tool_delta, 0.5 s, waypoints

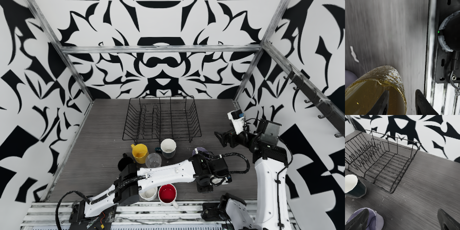R 243 541 349, -44 51 74, 86 1 51, 95. L 161 730 158, 25 97 -3, 0 -3 -100, 35. Camera 802, 0 78 62, 100 -1 0

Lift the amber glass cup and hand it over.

R500500500500500500500 L497499509500497498499
